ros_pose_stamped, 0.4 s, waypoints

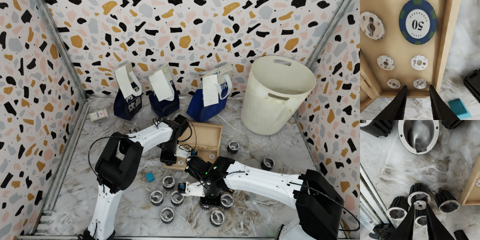R 166 -63 61, 3 3 -100, 99 -11 3, 23. L 350 85 21, 3 1 -100, -99 12 -3, 42. Camera -109 53 868, 63 -1 -78, 0 -100 2
right_pose: {position: {x: 0.1659, y: -0.0633, z: 0.0614}, orientation: {x: -0.745, y: -0.667, z: -0.020, w: 0.000}}
right_gripper: {position: 0.0233}
left_pose: {position: {x: 0.3503, y: 0.0847, z: 0.0210}, orientation: {x: -0.663, y: 0.748, z: -0.006, w: 0.016}}
left_gripper: {position: 0.0425}

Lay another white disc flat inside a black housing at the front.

right_pose: {position: {x: 0.1637, y: -0.0649, z: 0.0514}, orientation: {x: -0.745, y: -0.667, z: -0.006, w: 0.001}}
right_gripper: {position: 0.0128}
left_pose: {position: {x: 0.3460, y: 0.0843, z: 0.0079}, orientation: {x: -0.666, y: 0.746, z: 0.008, w: 0.003}}
left_gripper: {position: 0.0417}
